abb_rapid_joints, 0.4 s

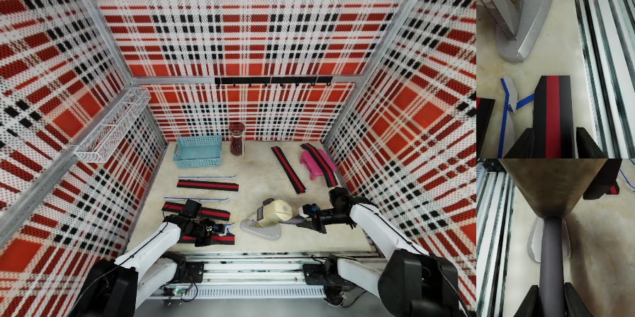R joints -8 71 39 -64 -52 -98, 176 -196 116, 5 78 -62, 100 -7 -1, 24. L joints -15 63 20 -36 41 73, 128 155 40, -3 -67 -74, -100 3 1, 41. Camera -43 58 798, 64 1 -77, 1 -100 0
T_ROB_R: MoveAbsJ [-8.0,71.0,39.1,-64.4,-51.6,-98.0], vmax, fine, tool0;
T_ROB_R: g_MoveTo 23.9;
T_ROB_L: MoveAbsJ [-15.0,63.3,20.2,-36.0,40.9,72.8], vmax, fine, tool0;
T_ROB_L: g_MoveTo 41.2;

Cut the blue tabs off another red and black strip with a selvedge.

T_ROB_R: MoveAbsJ [-7.7,71.8,38.8,-70.5,-50.6,-100.4], vmax, fine, tool0;
T_ROB_R: g_MoveTo 0.0;
T_ROB_L: MoveAbsJ [-18.8,61.9,18.6,-29.6,42.1,65.2], vmax, fine, tool0;
T_ROB_L: g_MoveTo 41.6;
